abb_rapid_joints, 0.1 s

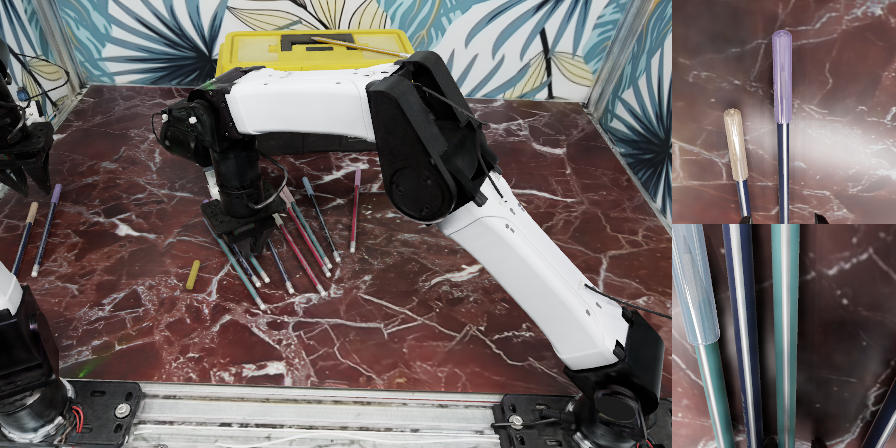R joints 59 146 129 -73 1 25, 251 114 13, -1 -2 -100, 57 -82 1, 15. L joints 24 108 79 -60 1 9, 316 443 64, -1 -1 -100, 24 -97 1, 25. Camera -214 -4 534, 71 -1 -70, 2 -100 3
T_ROB_R: MoveAbsJ [59.0,146.3,129.3,-73.5,1.0,24.6], vmax, fine, tool0;
T_ROB_R: g_MoveTo 14.8;
T_ROB_L: MoveAbsJ [24.2,107.7,78.7,-60.2,0.7,9.1], vmax, fine, tool0;
T_ROB_L: g_MoveTo 25.4;

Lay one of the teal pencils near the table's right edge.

T_ROB_R: MoveAbsJ [59.0,146.9,130.7,-74.9,0.9,24.6], vmax, fine, tool0;
T_ROB_R: g_MoveTo 0.0;
T_ROB_L: MoveAbsJ [24.2,107.7,78.7,-60.2,0.8,9.1], vmax, fine, tool0;
T_ROB_L: g_MoveTo 26.1;
